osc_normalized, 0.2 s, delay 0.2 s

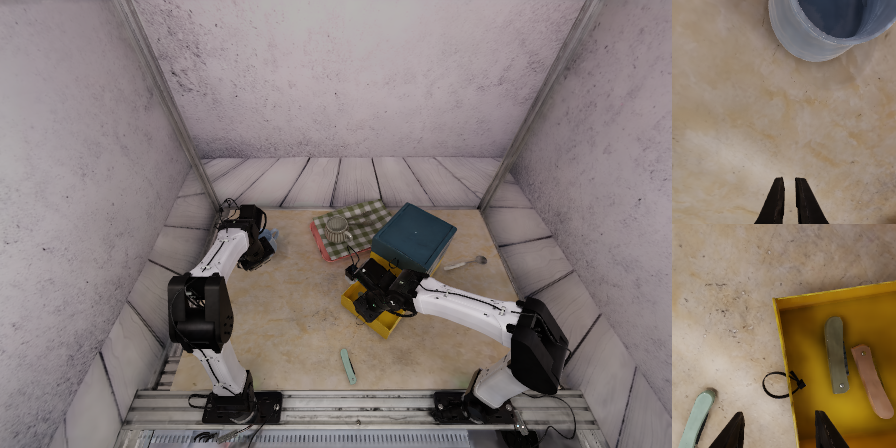R 239 -24 126, 29 28 -92, 66 -76 -2, 46. L 389 303 127, 25 0 -97, 58 -80 15, 6. Camera -129 57 903, 66 0 -75, 0 -100 0

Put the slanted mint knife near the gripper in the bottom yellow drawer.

[-0.198, 0.099, -0.127, -0.123, 0.105, -0.127, 0.02, 0.000, 0.000, 0.000, 0.000, 0.000, 0.000, 0.87]
